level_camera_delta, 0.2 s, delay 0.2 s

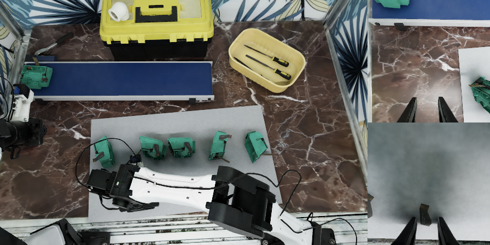R -114 854 118, 2 100 0, 99 -2 15, 29. L -391 728 286, 1 91 42, 100 -1 1, 31. Camera 871, 0 92 39, 100 0 0

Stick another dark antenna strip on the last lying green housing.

R498503501501501500501 L500500500500500500501
